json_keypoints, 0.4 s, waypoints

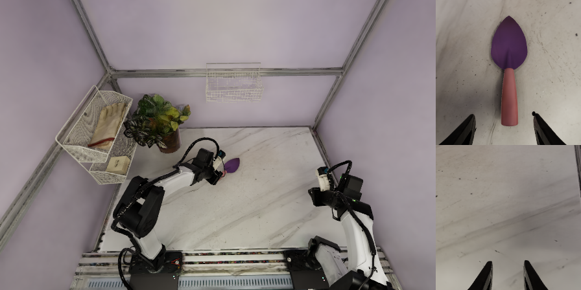R 236 -353 131, 63 6 -77, 8 -100 -1, 32. L 365 70 87, 45 -39 -80, -70 -72 -4, 60. Camera -117 63 888, 63 -1 -77, -2 -100 0
{"right": {"points": [160.5, -359.5, 224.3, 234.1, -326.9, 131.6, 238.2, -378.6, 131.2]}, "left": {"points": [310.4, 116.8, 183.0, 336.9, 41.0, 85.2, 392.6, 98.3, 88.6]}}

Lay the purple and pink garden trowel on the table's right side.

{"right": {"points": [160.3, -359.4, 224.2, 233.8, -326.5, 131.5, 238.0, -378.5, 131.0]}, "left": {"points": [312.5, 111.9, 177.0, 339.2, 30.8, 83.7, 394.4, 88.5, 83.6]}}
